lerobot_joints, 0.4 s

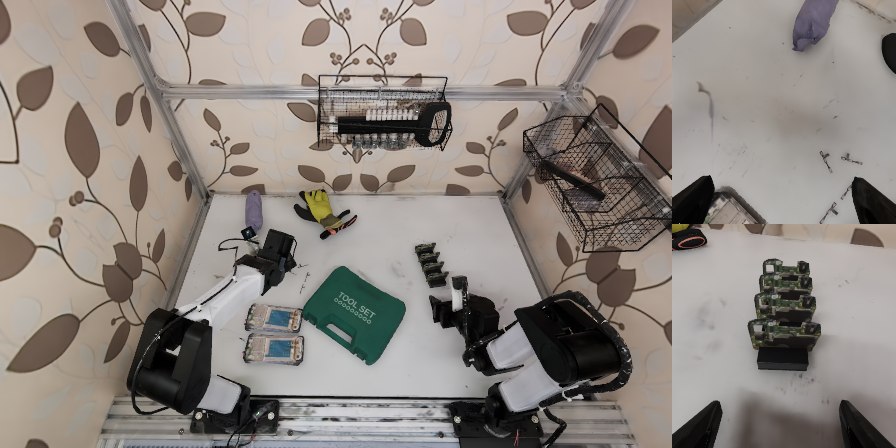R joints 11 92 4 60 1 -1, 305 -247 34, 87 15 -47, 18 -98 1, 82. L joints -19 83 52 -29 -29 -45, 350 270 125, 58 30 -76, 54 -84 8, 96. Camera -135 62 899, 63 1 -77, 1 -100 -1
{"right_j1.pos": 10.6, "right_j2.pos": 92.0, "right_j3.pos": 4.1, "right_j4.pos": 60.3, "right_j5.pos": 1.3, "right_j6.pos": -0.8, "right_grip.pos": 85, "left_j1.pos": -19.3, "left_j2.pos": 82.9, "left_j3.pos": 51.9, "left_j4.pos": -28.9, "left_j5.pos": -29.0, "left_j6.pos": -45.2, "left_grip.pos": 99}

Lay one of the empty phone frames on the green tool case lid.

{"right_j1.pos": 11.1, "right_j2.pos": 91.1, "right_j3.pos": 4.5, "right_j4.pos": 64.7, "right_j5.pos": 3.1, "right_j6.pos": 0.2, "right_grip.pos": 84, "left_j1.pos": -16.5, "left_j2.pos": 90.5, "left_j3.pos": 67.3, "left_j4.pos": -66.2, "left_j5.pos": -13.8, "left_j6.pos": -83.2, "left_grip.pos": 99}
